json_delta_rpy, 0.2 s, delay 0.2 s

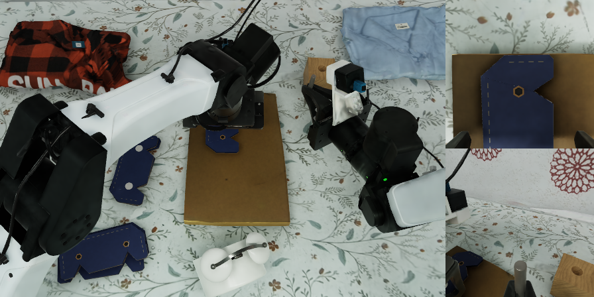R 427 -157 117, 88 47 -13, 47 -88 -1, 7. L 425 -11 43, 37 -2 -93, -2 -100 1, 89. Camera 3 -1 696, 48 -1 -88, 0 -100 1

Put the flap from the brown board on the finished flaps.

{"right": {"grip": 0.00}, "left": {"position": {"x": 0.1, "y": -0.2, "z": -0.2}, "grip": 0.97}}
